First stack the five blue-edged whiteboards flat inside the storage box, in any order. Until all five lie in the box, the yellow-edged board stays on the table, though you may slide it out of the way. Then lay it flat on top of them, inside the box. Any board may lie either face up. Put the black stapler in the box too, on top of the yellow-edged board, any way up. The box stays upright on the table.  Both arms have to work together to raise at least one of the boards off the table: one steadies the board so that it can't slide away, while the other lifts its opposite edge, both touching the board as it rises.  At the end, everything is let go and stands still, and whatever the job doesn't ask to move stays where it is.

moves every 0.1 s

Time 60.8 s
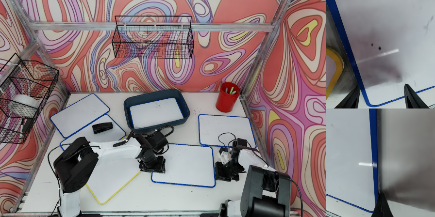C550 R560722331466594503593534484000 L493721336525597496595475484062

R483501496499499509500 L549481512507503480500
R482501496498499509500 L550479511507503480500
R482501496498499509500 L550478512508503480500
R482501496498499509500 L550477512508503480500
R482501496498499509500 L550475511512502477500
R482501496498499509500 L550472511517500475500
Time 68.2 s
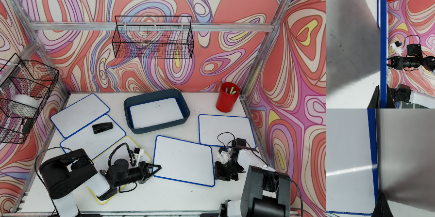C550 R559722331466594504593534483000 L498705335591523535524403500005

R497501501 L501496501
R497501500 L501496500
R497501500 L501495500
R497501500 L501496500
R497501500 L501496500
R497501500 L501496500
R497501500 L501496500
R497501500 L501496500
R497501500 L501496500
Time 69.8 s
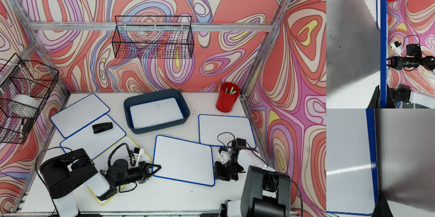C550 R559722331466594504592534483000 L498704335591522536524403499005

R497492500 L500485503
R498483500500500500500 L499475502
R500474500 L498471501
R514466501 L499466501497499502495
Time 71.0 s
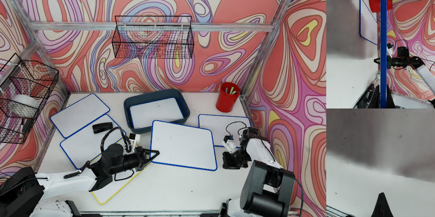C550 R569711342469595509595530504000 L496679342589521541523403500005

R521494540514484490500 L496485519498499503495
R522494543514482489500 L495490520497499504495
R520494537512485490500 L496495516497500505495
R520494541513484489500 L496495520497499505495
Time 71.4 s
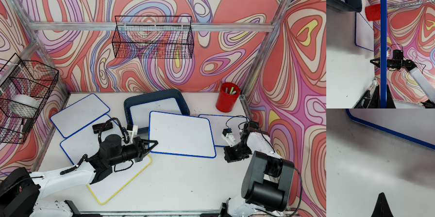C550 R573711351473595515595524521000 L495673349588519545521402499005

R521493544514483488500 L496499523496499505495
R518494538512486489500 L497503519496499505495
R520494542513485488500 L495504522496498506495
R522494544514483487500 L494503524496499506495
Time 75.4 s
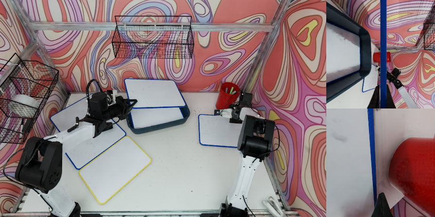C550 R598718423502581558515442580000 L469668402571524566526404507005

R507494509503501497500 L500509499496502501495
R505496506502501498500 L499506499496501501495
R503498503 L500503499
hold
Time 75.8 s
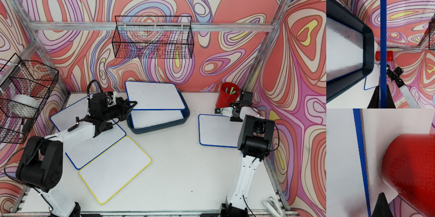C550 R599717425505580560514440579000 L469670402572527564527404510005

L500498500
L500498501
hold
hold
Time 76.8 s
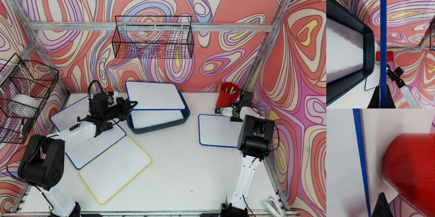C550 R599717425505580560514440579000 L469674403572527564527404510005

L500541499
L501542498
L501534498
L501534498
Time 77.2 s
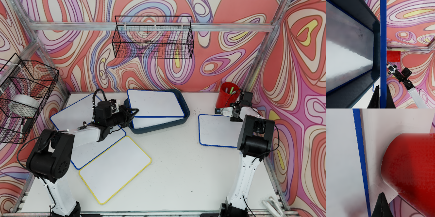C550 R599717425505580560514440579000 L469687403572529563527405513005

L502532498504500500495
L503526499504500500495
L504523498503500500495
L506515498503500500495
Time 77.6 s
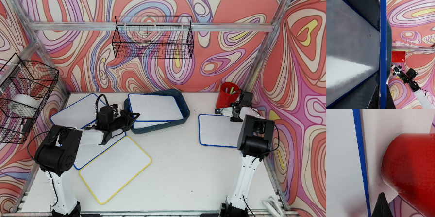C550 R599717425505580560514440579000 L469696403572529563528405513005

L506511497503500499495
L505508498501499507516
L505508498498499515516
L505507498495498522529
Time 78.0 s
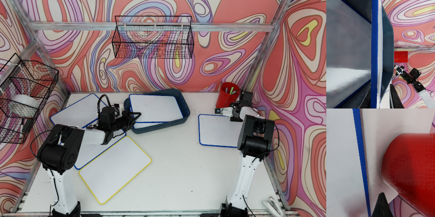C550 R599717425505580560514440579000 L471697405570532564533406510024

L504506496492498526517
L500507492490497529525
L495513489488497530517
L491522487486496531518
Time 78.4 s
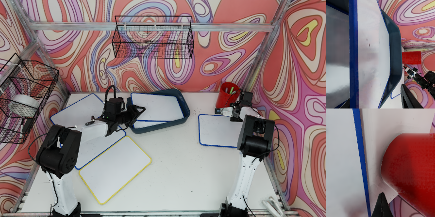C550 R599717425505580560514440579000 L473695407561548563553416513055

L488528485485496532511
L486529483485496533506
L484530483485496533500
L481530482486497526500
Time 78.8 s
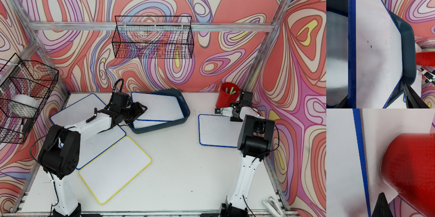C550 R599717425505580560514440579000 L473694407547564561571432517063

L477532480487497519500
L476528479488497514500
L479518480490498510500
L479507482492498508500
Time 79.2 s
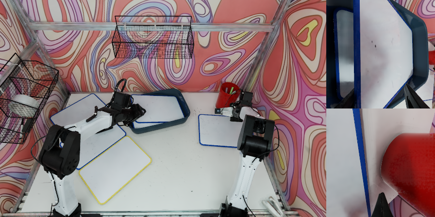C550 R599717425505580560514440579000 L470697405540571557577440521063

L479496483493498507500
L483475485495498505500
L488456486496498504500
L492461488498498503500
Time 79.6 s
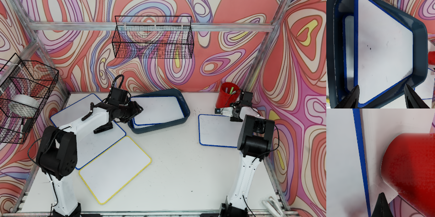C550 R599717425505580560514440579000 L467689405539572557578441521063

L492479485497499504500
L490505481492498505500
L490520481490498506500
L491519483491498506500
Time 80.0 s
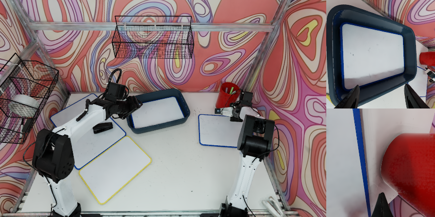C550 R599717425505580560514440579000 L467683404540571558578440520063

L492517485492498505500
L493515486493498505500
L494512489494499504500
L495508492496499503500
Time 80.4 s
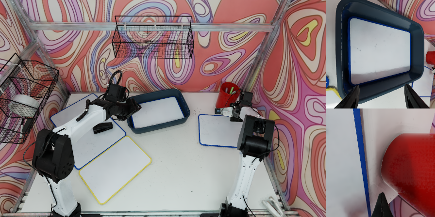C550 R599717425505580560514440579000 L465686402536576555580445524063

L497503495
L500500498
L500498500
L501496501
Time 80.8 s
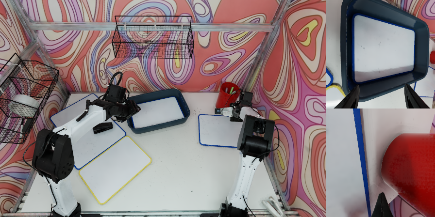C550 R599717425505580560514440579000 L464688401534577553580446526063

L501496501
L501497501
L501498501
hold
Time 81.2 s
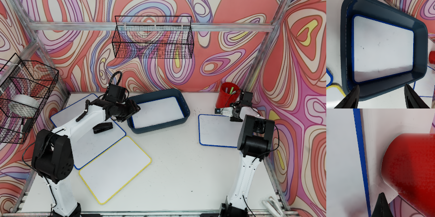C550 R599717425505580560514440579000 L464687401535577554580446525063

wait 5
R501502498 L505501500501504502500
R503503497500501500500 L509504497502508505500
R502509497 L518506494502514508500
R502514497 L525508492503518511500
R501518497 L528510492503520513500
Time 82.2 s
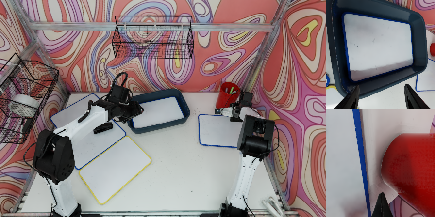C550 R599718425505580560514440579000 L470686398537576553585450513063

R501521497 L527514492502521514500
R500519498 L526520492501521515500
R501516498 L524524491500521516500
R501513499 L524524489501521516500
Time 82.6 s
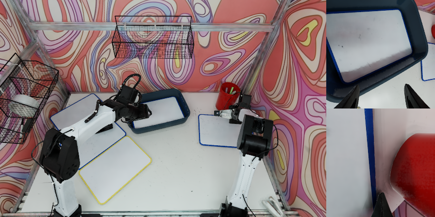C550 R599722425505580560515440579000 L478688395539578548591459493063

R501512498 L524522489501521515500
R500510496499500500500 L524521488501521515500
R499509493497501501500 L524520488501521515500
R500511485493502501500 L523521487501521515500
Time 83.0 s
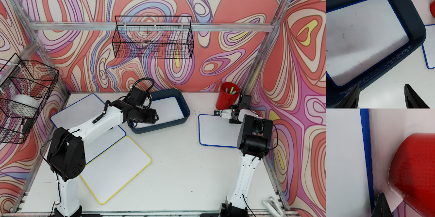C550 R599722425505579561514439578000 L487690391539581544591471472063

R501513477490504502500 L523522486501521514500
R502512469488507502500 L522523485501521514500
R503511463485509502500 L522524485501521514500
R504510451480511503500 L521523485502522514500
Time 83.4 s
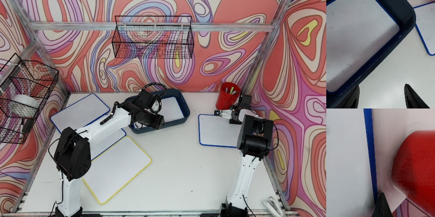C550 R599722423506581558518442579000 L494692387539583539586482453063

R505509443477514503500 L522523484502522514500
R504510434474516505500 L521523483502522514500
R503510428472518506500 L521523483502522514500
R502509441477514504500 L513521488500516511500
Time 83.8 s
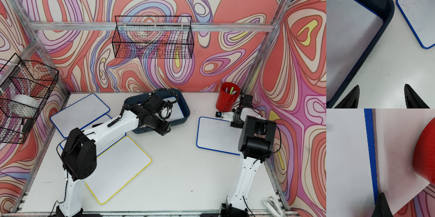C550 R600722412509590543531456584000 L501695381539585535575492435063

R500509439476514505500 L512520488500516511500
R498508436475514506500 L513521486501517512500
R496508431473516508500 L517522483501519513500
R494507428472517509500 L519524480501521513500
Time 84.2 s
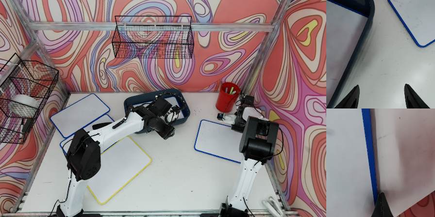C550 R600722401508595529544471585000 L506696378538587532564501423063

R492507426476519509500 L520525478501522513500
R489506423480520508500 L517525479501522513500
R490506434484516505500 L510522486500516511500
R488506437487516504500 L509521487500514510500
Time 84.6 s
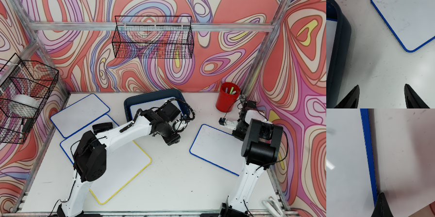C550 R598722387505598517559483579000 L512699372537589528547508412063

R487506441490516502500 L508521486500514510500
R486505440491516502500 L509521486500514510500
R483505440492516502500 L511522484500515510500
R482505443493516502500 L511522483500516510500
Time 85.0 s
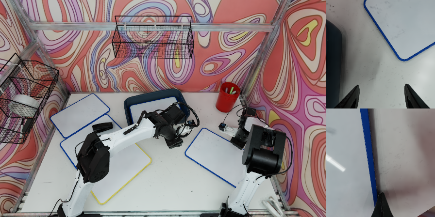C550 R594722373506599514570486570000 L516700368535590526535513407063

R480505444493516501500 L510522484500515510500
R478505444493516501500 L510522483500516510500
R475505446493516501500 L510522482500516511500
R476505450493514501500 L508522483500515510500
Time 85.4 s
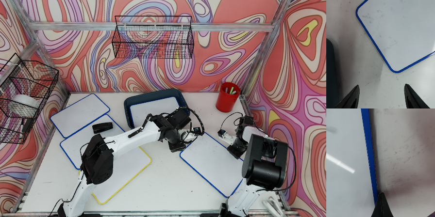C550 R589722362507599512579487559000 L519702364534591525522518404063

R476505452493513501500 L509523480500517511500
R477504454493512501500 L510525478501519512500
R477504458493508501500 L512526476501521513500
R478504463493504501500 L512526474501522513500
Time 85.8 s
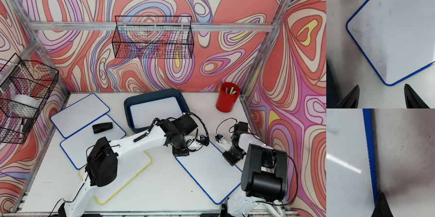C550 R583722353507599510586488550000 L524703359532592523504523403063

R491503476494502501500 L510526473501523513500
R503502486494501501500 L509526473501523513500
R511498492495500501500 L508526473502523513500
R514495497495499500500 L508526473502523513500
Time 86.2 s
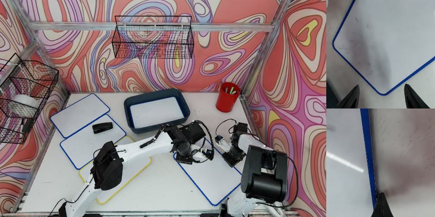C550 R582722351506599508587490549000 L529706351530593520481526406063

R512483498496499500500 L507526473502523513500
R508473499497498500500 L507526473501523513500
R500478496494497504500 L504525477501519512500
R493488492491497508500 L501524481500516511500
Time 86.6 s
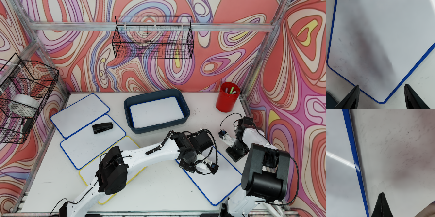C550 R585715355505600507587492548000 L533709343527595518457528414063

R486498489488496512500 L498523484500514511500
R483504488485496515500 L499522485500513510500
R482504492485497517500 L500523482500514511500
R484501496486498517500 L500524479500515511500
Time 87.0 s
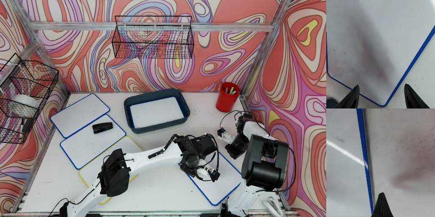C550 R582716356492600496586509550000 L535710339525595517445529422063

R485500496487498516500 L500524479500515511500
R488499492490498512500 L496523485499511510500
R489499491492498510500 L496521488498509509500
R491499492493498509500 L496521490498507508500
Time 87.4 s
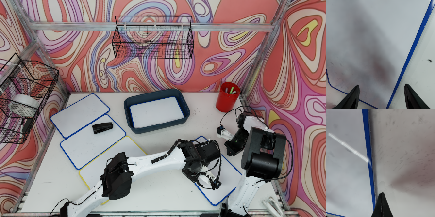C550 R579717358482598489585521549000 L537711334524596516436528429063

R494499496493499508500 L497521489498507508500
R495500497493499507500 L497522488498507508500
R495500497493499507500 L498522486498507508500
R494500496493499507500 L498522486498507508500
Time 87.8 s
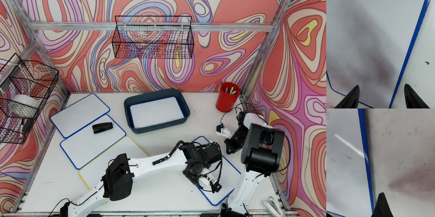C550 R579718360477596486584527547000 L538712332523596516431528433063

R495499494494499506500 L496521489498505508500
R496498491495498505500 L495520493498503507500
R496497488496498504500 L493519495498502507500
R497497489496498503500 L493519496498501507500
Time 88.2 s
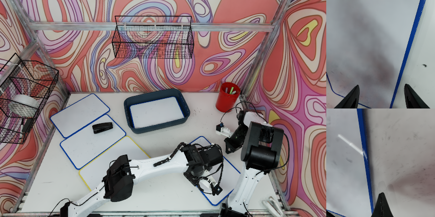C550 R578718361474595484583530547000 L538712331523596516430528435063

R497497489496498503500 L493519496497501507500
R497498489496499503500 L493519496497501507500
R498498491497499502500 L494517496497501506500
R498499494 L495512496498501504500
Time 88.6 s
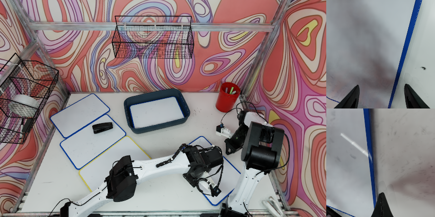C550 R578717359473594482582533547000 L537717331518597515428523435063

R498499496 L498503497
R499500498 L501498498
L501498498
L501498498
L501498499
L501498499
L501498499
L501498500
hold
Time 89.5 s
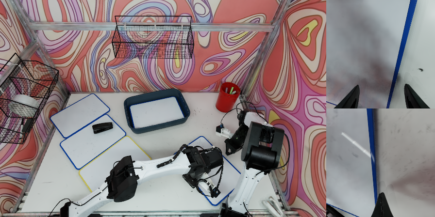C550 R578717359472594481582534547000 L536717330517598514427522435063

L501498500
L500498500
L500498500
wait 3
L500498501
L501497501
L501497500
L501497500
R497499506 L498496505
R493499512501498500500 L496495509500498499500
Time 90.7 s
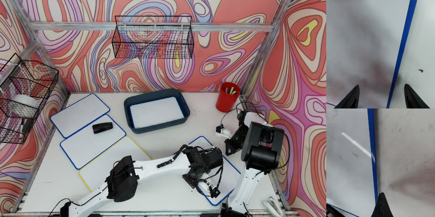C550 R578717358472594481582534547000 L536718330517598514427521435063

R495504511 L496500508
R496509511 L498505506
R498515506 L498508506
R499517505 L500509506
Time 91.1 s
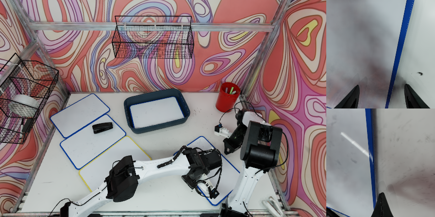C550 R577719360473594481581533548000 L536720330516598513427521435063

R498516504 L500508507
R498515503 L501507507
R498514502 L501509507
R497513501 L502511507
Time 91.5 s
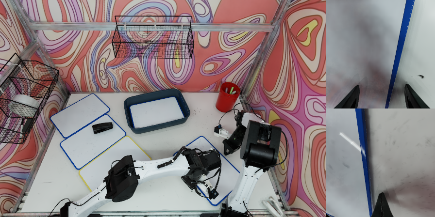C550 R577721361473595482581533548000 L536721330517598513427522435063

R496510500 L502510508
R495509500 L502509508
R493508498 L502508509
R491507497 L503507509
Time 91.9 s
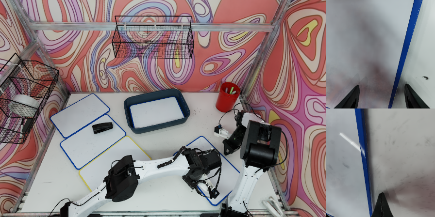C550 R577721361473595482581532548000 L537721330519597514428524435063

R490507495 L504507510
R488506494 L501512509499499503500
R487505491496499502500 L499517509499499503500
R487504489494499503500 L500518510500499502500
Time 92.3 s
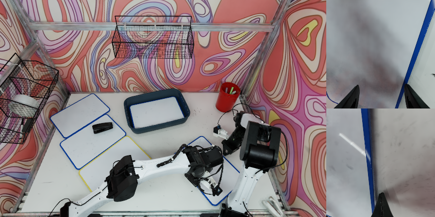C550 R576721360473595483582532548000 L540717332523596515429527435063

R487504486492499504500 L506512513501499499500
R486504483491499505500 L512506516503498496500
R483504477488500507500 L523500522505498490500
R480503472486500508500 L531496527508497485500
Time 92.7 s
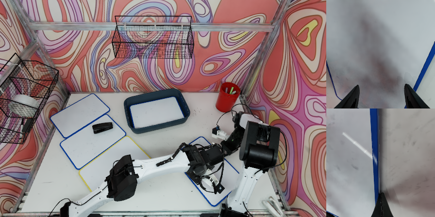C550 R573721358471593479580536547000 L544715335529594518431534436063

R481503474486500507500 L526500525507497488500
R485503479488499506500 L517498520505497492500
R489503484491499504500 L508498515504498497500
R492503488493499503500 L504499514501500495500
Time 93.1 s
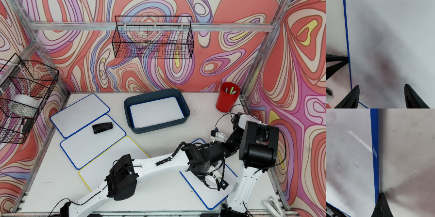C550 R571721355467591474579541545000 L549712337538590521435542437063

R493503489493500503500 L502500514498503492500
R493503490493500502500 L499501513495505489500
R494503491494499502500 L502491512494506486500
R496503493496499501500 L507481510495507481500
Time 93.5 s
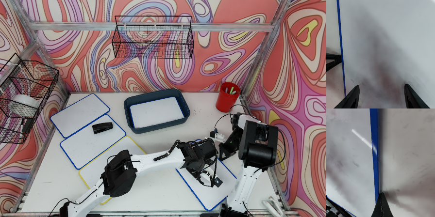C550 R569721353466589471578544543000 L546716340542590514435541436063

R498503496 L511478507496508479500
R499503498 L509482504496509479500
R499503498 L509484505496510479500
R500503498 L507485505499511479500
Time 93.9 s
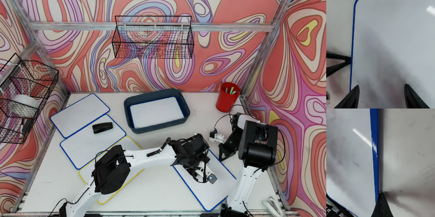C550 R569721352465589470578545543000 L546714339556583505437547438063

R500503499 L506484505502511477500
R500503499 L506481504506510477500
R500503499 L508479503510509478500
R501503499 L509478503513508479500
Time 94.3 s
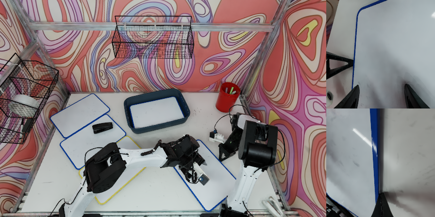C550 R569721352465589470578545543000 L544715338568573501439557445063

R501503499 L508480504514507480500
R500503499 L507484505514505481500
R500503499 L506488505514505481500
R502503501 L503490503513503482500
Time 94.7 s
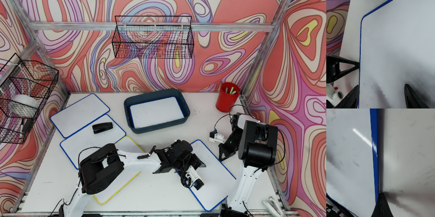C550 R569721352465589470578545543000 L543715337577563504445570455063

R503503503501500499500 L501490501512502483500
R504503505502500498500 L498491499510501485500
R506503507503500497500 L497493497509501486500
R507504509504500497500 L495493496508500488500
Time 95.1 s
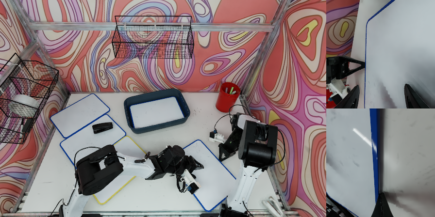C550 R569721352465589470578545543000 L541714336585552507454580462063

R509504511505500496500 L494492496508500489500
R510504513506500496500 L494491495507500490500
R511505514507500495500 L495490495507500490500
R509503514508500495500 L497488499509499489500
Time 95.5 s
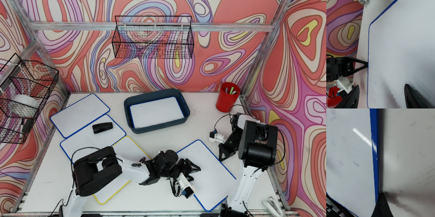C550 R569721352465589470578545543000 L538713333589545509460585467063

R508501514508500495500 L499484502510499487500
R507501514508500495500 L501481504511498486483
R507501513508500495500 L502478505511498485483
R507501513508500495500 L505477506509498487468
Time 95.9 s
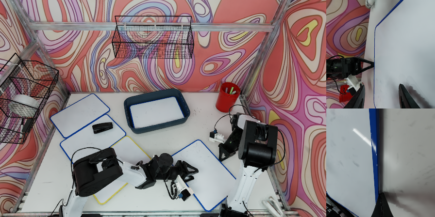C550 R569721352465589470578545543000 L537711332593536511468591474041

R507501513508500495500 L506479507507498490476
R508501514508499495500 L507482508505498493477
R508501515509499495500 L508485508503498496488
R509501515509499495500 L508486509502498497494
